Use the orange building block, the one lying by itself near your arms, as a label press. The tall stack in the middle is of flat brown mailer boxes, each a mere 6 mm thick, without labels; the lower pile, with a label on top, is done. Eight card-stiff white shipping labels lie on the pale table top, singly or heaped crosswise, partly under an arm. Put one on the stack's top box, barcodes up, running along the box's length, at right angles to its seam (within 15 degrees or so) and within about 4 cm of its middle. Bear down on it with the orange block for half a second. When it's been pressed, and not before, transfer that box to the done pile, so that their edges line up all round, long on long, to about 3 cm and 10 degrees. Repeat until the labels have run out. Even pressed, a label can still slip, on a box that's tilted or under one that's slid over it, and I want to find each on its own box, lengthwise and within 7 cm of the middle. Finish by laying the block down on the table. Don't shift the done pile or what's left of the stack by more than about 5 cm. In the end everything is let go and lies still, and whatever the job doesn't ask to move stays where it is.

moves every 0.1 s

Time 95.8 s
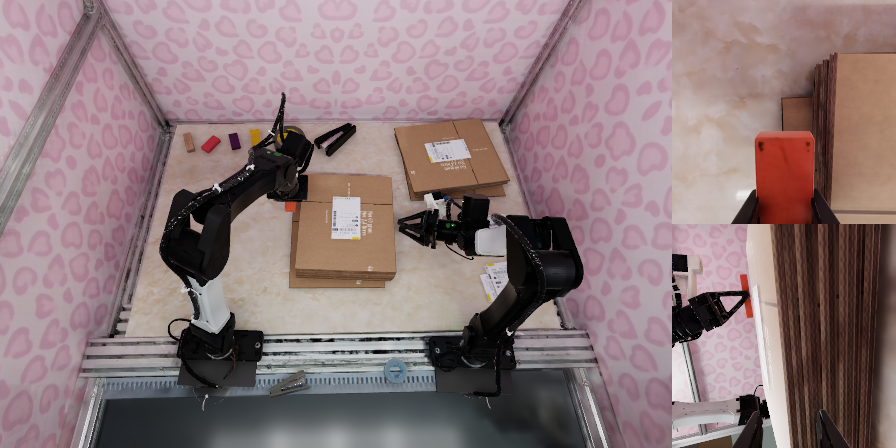C561 R546717370405522523521598495032 L470717388500593538600499503029

L503506492
L503506492
L503506492
L502504493
L502501496
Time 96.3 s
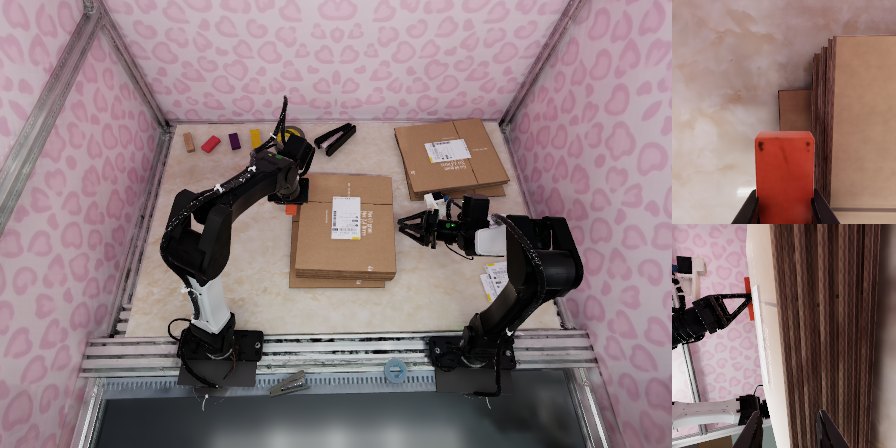C561 R546717370405522523521598494032 L471719386500593536600499502029

hold
L500498500
L500498500
L500498500
L500498500
L500497500
L500497500
L500498500
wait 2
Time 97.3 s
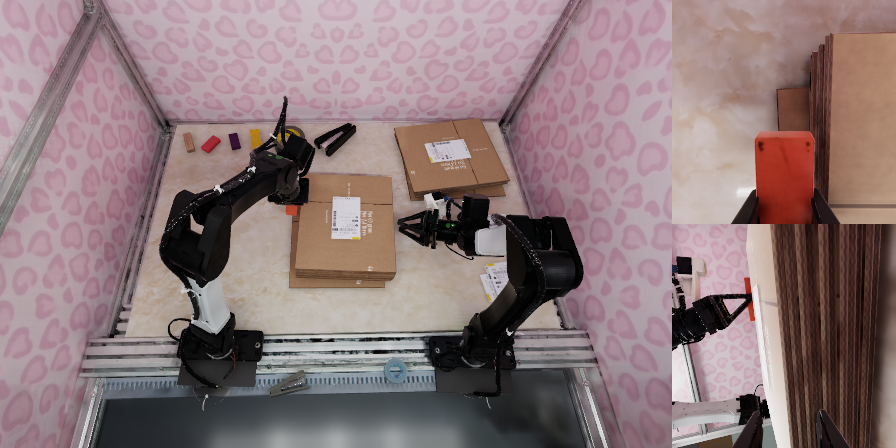C561 R546717370405522523521598495032 L471718386501593536600498502029

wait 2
R500500500500500500490 L502501498
R500500500500500500490 L505501496500499500490
R500500500500500500494 L510501493
L514500491501497500490
L516500490501497500490
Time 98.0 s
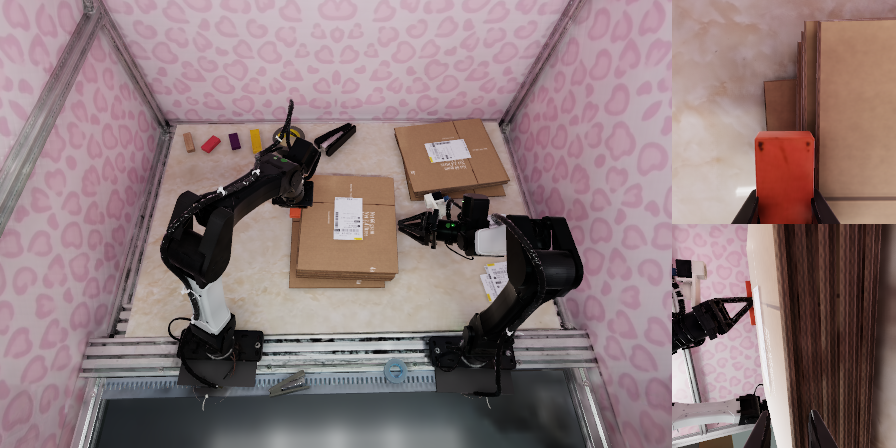C561 R546717370405522523521598495023 L474718384501593537600499501029

L517500489500497500490
L517501488
L517501487
L516501488
L516502488498499500490
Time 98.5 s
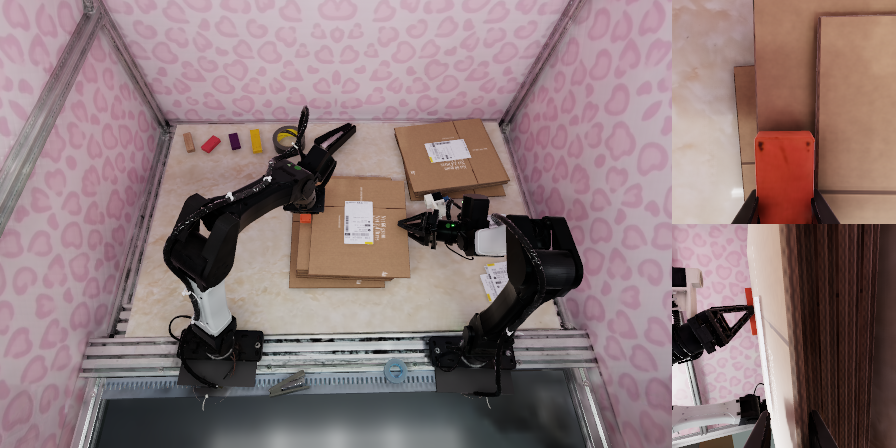C561 R546717370405522523521598494023 L481718380500592538600499502029

L510502492498500500490
L505502495
R500499500501500500478 L498498497497501501490
R500499500501500500478 L493494497497503501490
R500500500499500500490 L476488495497504500490
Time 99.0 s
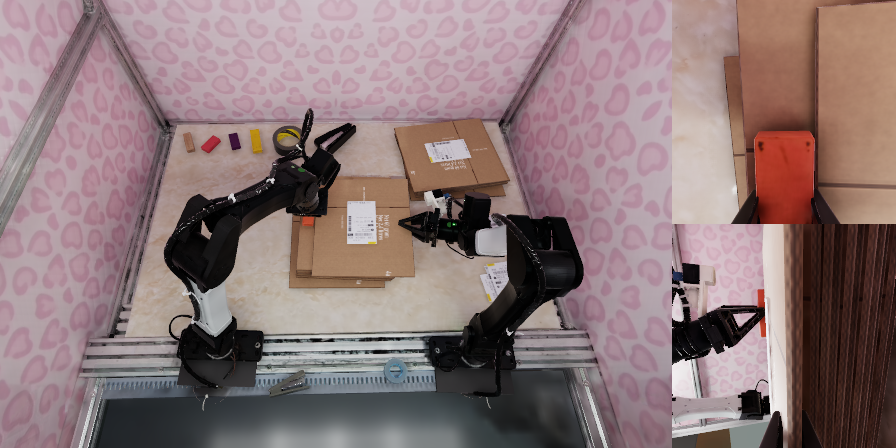C561 R545714371404518521518598500010 L482718378501593537600499500029

R500507500495502498492 L461482494499505500490
R500502502496502499492 L439483491500503500490
R500495503498502501492 L428488488
R499482504501501506492 L438495488498501502490
R499470505505501511492 L453498491498500502490
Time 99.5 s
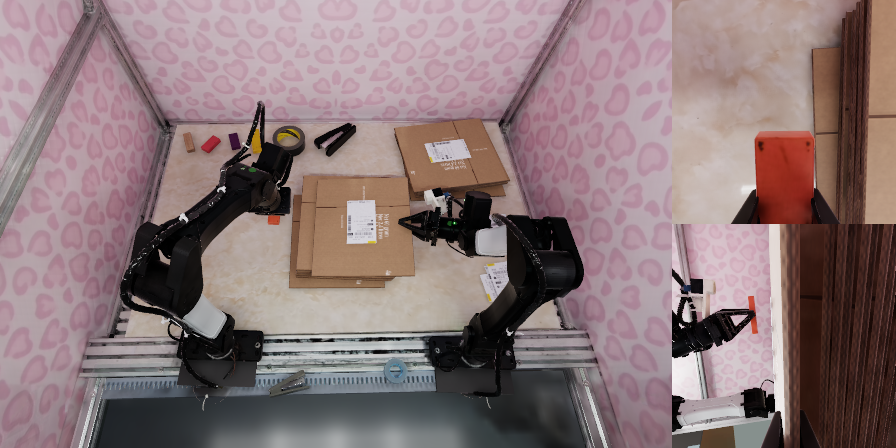C561 R545712371403514521515599501007 L459711375501592539600498502029

R500467502506501514493 L476502494497501501490
R502467500507501514495 L488504495497501501490
R502478502506501512495 L495505497497501501490
R501486501505500509495 L496504497
R501486499508499506495 L496504498
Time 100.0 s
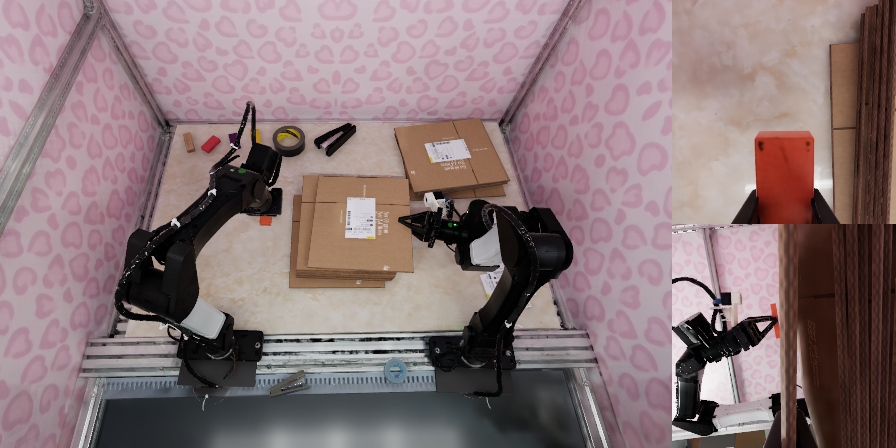C561 R544711371403504524502600492006 L456710374502592539600498501029

R501484498509498503495 L496504498
R502482499512498502495 L496503498
R502484499511497501495 L497503498
R502486499511497501495 L499503499
R502488498510497500495 L500502500
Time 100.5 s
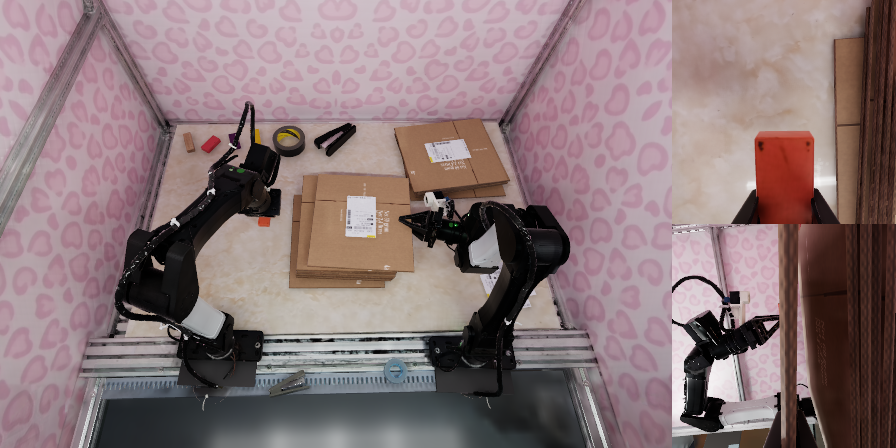C561 R544709370403500524498600493006 L455711373501593537600498501029

R501490499509498500495
R501492500507499500495
R500493501506500500495
R500496502504500500495
R500498502
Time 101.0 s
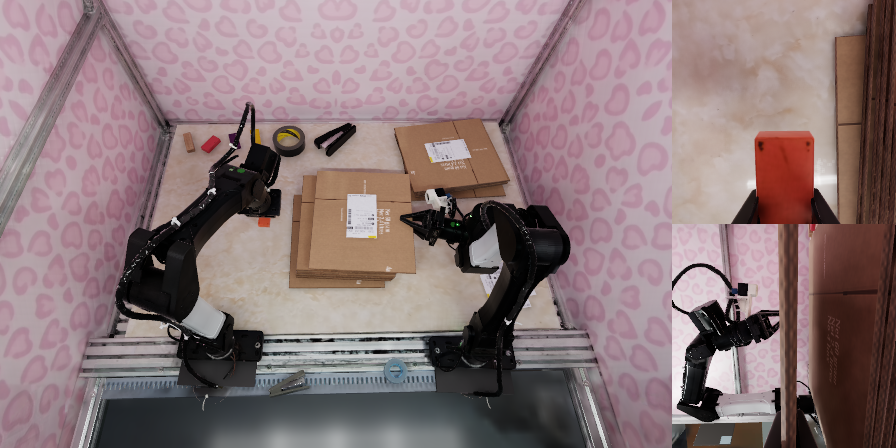C561 R544706370403498522498600501006 L455711373501593537600498501029

hold
hold
R500502501
R500501501
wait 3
R505500507499505500495
R509500514499510500495
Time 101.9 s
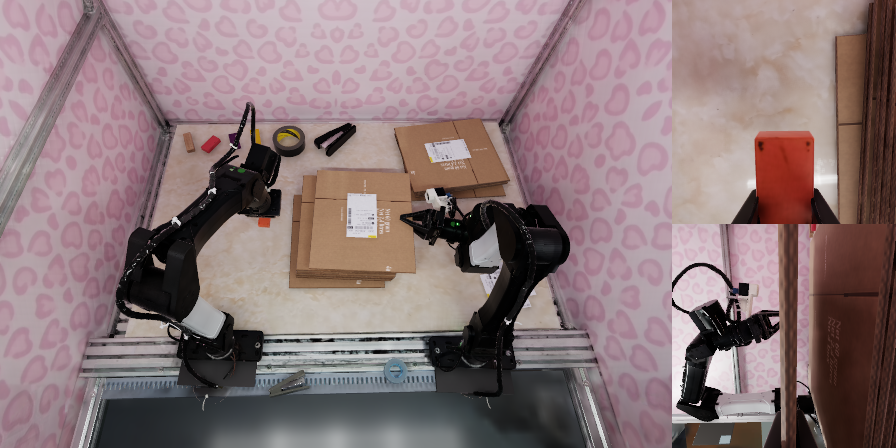C561 R545706371403498523498600501006 L455711373501593537600499501029

R520499525499519500495
R529498533499526500495
R539497541499533500495
R545496544499537500495
R549494545500539499495
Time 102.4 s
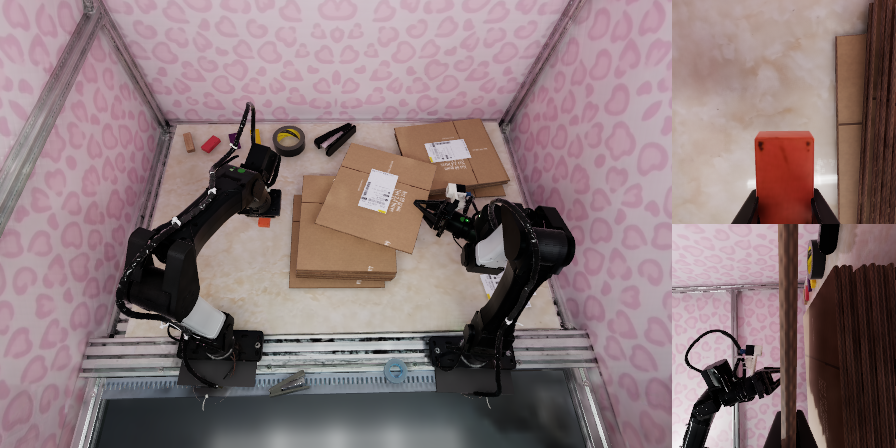C561 R555707382414499550499600500006 L455711373501593537600499501029

R551493544500540499495
R552492543501540499495
R554491542502540499495
R556490541502540499495
R559490540502541499495
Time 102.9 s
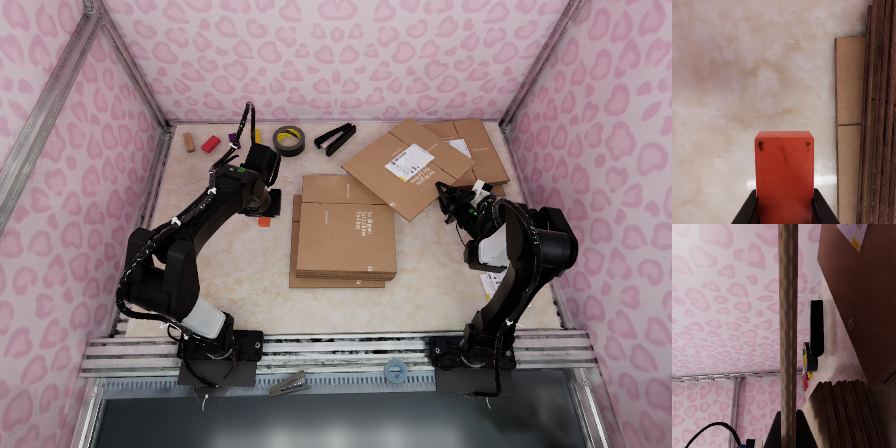C561 R575707399450502586500600498006 L455711373501593537600498501029

R559493537502541499495
R558495535501540499495
R553498532501537499495
R546501530500534499495
R532506524499525500495
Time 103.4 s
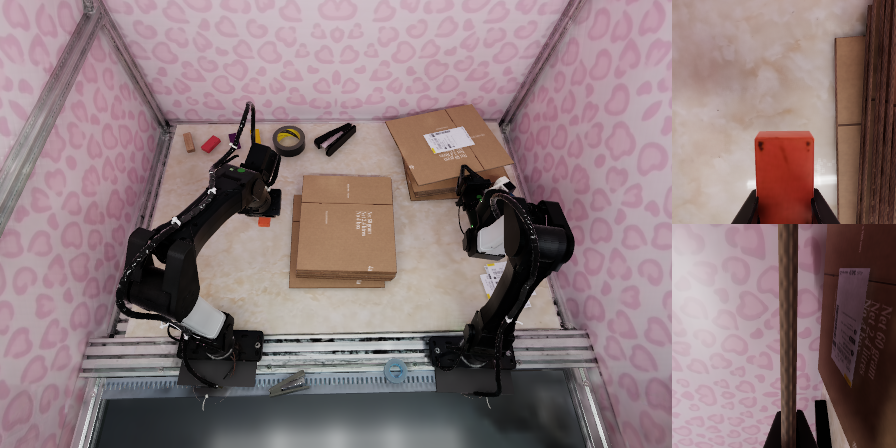C561 R595706412492502600501600498006 L455711373501593537600498501029

R522509519498518500495
R512516511496510500495
R504521506494505500495
R499521503493502500495
R497520502493500500495
